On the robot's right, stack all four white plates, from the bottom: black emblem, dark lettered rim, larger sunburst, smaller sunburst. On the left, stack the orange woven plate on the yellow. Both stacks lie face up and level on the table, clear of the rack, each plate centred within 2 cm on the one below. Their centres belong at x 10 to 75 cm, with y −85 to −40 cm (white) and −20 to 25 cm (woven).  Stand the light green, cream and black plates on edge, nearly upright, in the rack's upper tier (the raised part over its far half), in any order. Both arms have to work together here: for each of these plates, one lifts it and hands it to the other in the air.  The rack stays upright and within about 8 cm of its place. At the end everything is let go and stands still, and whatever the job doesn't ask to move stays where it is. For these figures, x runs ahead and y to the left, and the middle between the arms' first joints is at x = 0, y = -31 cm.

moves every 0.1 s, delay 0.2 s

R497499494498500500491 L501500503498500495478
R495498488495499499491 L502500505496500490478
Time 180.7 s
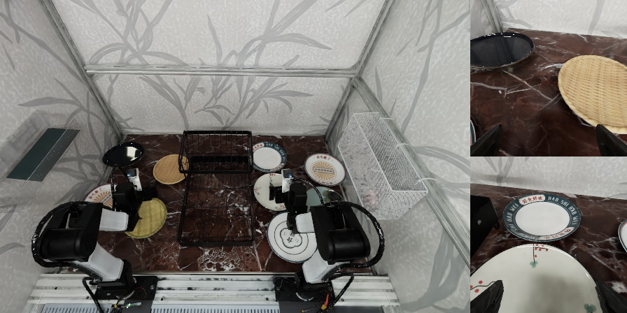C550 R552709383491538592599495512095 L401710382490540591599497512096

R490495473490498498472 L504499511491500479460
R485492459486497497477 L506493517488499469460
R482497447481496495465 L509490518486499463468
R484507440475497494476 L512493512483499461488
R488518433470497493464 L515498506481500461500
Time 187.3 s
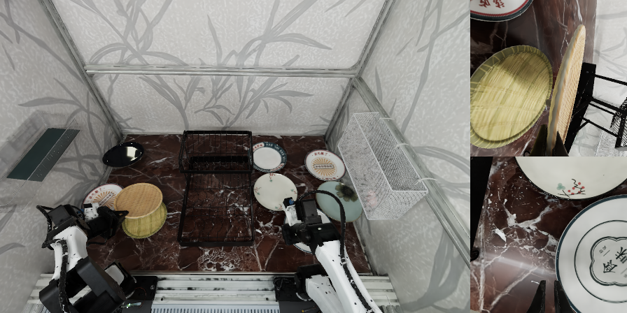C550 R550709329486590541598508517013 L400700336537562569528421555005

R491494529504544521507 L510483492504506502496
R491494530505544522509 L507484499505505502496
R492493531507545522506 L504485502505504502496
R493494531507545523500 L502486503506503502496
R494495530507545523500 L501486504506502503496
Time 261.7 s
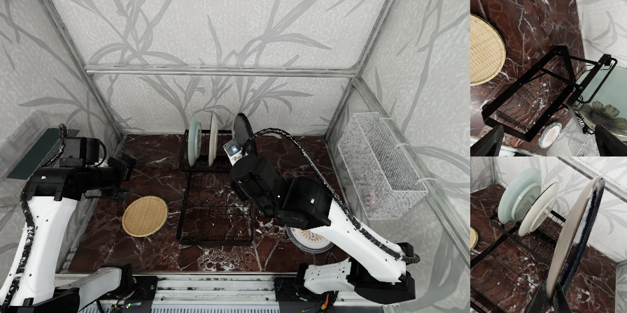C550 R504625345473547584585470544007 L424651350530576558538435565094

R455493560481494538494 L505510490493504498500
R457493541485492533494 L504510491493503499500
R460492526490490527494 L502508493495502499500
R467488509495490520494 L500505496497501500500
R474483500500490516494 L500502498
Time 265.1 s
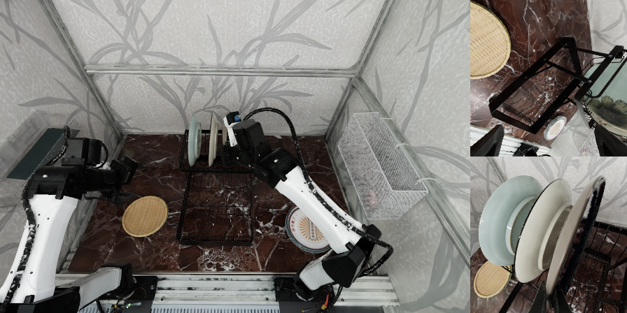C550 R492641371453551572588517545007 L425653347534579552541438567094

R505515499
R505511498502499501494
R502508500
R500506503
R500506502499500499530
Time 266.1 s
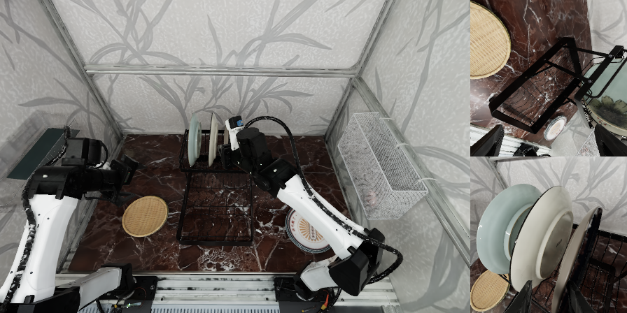C550 R491639373449539577586519547036 L425653347534579552541438567094

R518525478489500491500
R523520471489500491500
R538518470489503491518
R550521473488506491518
R567529481486510491537
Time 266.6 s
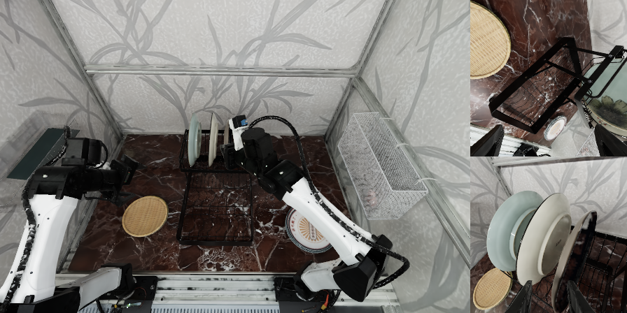C550 R495633368448537578586520548044 L425653347534579552541438567094

R578538487484513490528
R581545490483514490528
R577547489482514490514
R569548487481512492508
R561547487481511493500
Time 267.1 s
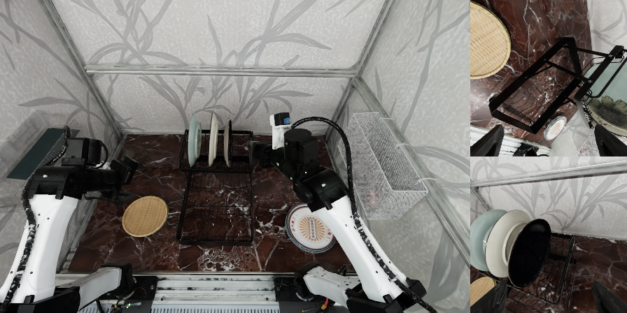C550 R524627366465533588593520530090 L425653347534579552541438567094

R542548487481506495500
R526548488481503496500
R508549490481499497500
R500548491481497498500
R498547492482497498500
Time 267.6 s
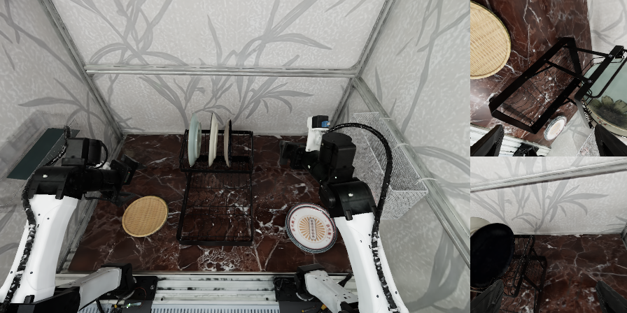C550 R547626364482535592598517513095 L425653347534579552541438567094

R498545492482498498500
R499544493482498498500
R499543493483498498500
R499539493484499498500
R499532494487499499500
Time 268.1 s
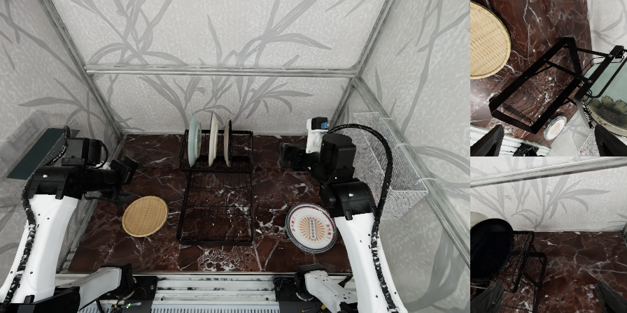C550 R546630363480539590598517514095 L425653347534579552541438567094

R500521495490500499500
R499513496494500500500
R500507498496500500500
R500502499
hold
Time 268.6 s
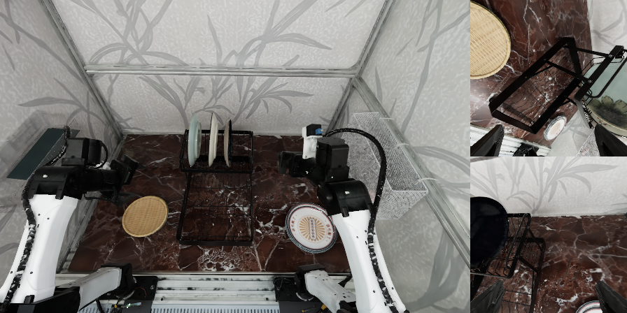C550 R546638362480549585598517513095 L425653347534579552541438567094

R500497500
R500496501
R500496501
R500496501
R500496500
R500496500
R500496500
R500496500
R500496500
R500497500
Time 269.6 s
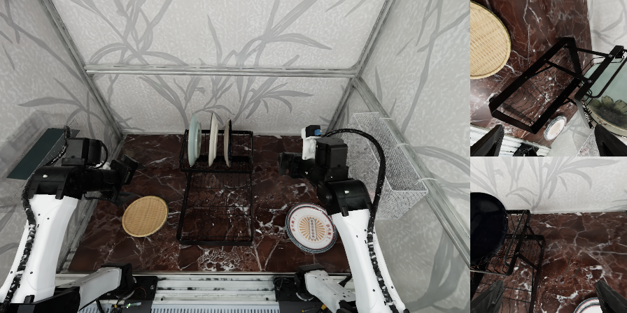C550 R546639362480550584598517513095 L425653347534579552541438567094

hold
hold
hold
hold
hold
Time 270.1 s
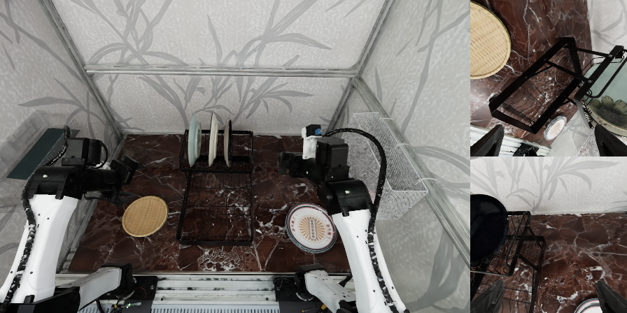C550 R546638362480550584598517513095 L425653347534579552541438567094

hold
hold
hold
hold
hold
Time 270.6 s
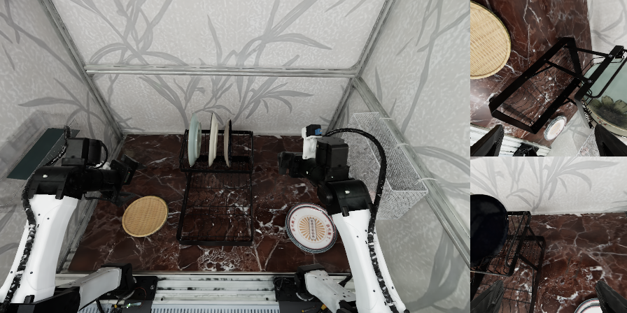C550 R546638362480550584598517513095 L425653347534579552541438567094

hold
hold
hold
hold
hold
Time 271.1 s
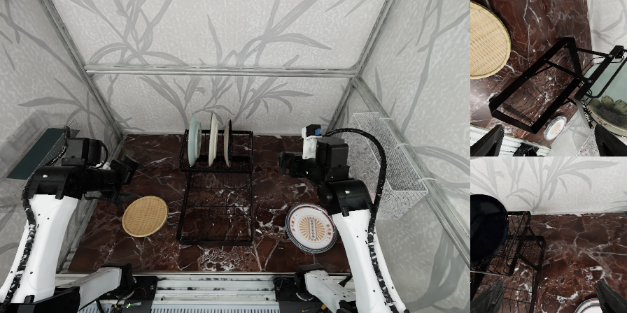C550 R546638362480550584598517513095 L425653347534579552541438567094

done
